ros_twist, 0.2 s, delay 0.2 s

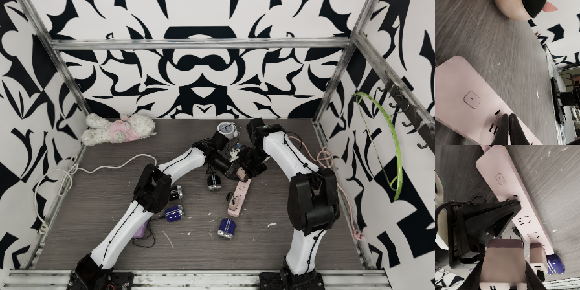R 351 -165 124, 5 30 -95, -78 -59 -22, 40. L 373 -179 39, -37 -82 -43, -62 -12 77, 0. Camera -132 -67 891, 63 0 -78, 0 -100 0

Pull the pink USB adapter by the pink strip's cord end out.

right_twist: {linear: {x: -0.004, y: -0.003, z: -0.013}, angular: {x: -0.02, y: 0.04, z: 0.01}}
right_gripper: {position: 0.000}
left_twist: {linear: {x: 0.001, y: -0.003, z: 0.002}, angular: {x: 0.00, y: -0.03, z: -0.01}}
left_gripper: {position: 0.000}
